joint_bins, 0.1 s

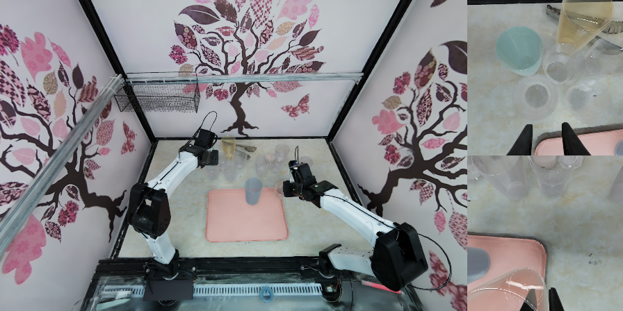R joints 24 72 46 -29 7 16, 306 -195 137, 58 12 -81, 11 -99 -7, 13. L joints -22 101 85 -40 -6 -15, 434 163 189, 57 -8 -82, -7 -100 5, 28. Camera -138 47 896, 64 0 -77, -1 -100 -1

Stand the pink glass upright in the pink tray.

137 132 119 138 130 131 20 140 141 142 126 137 138 101
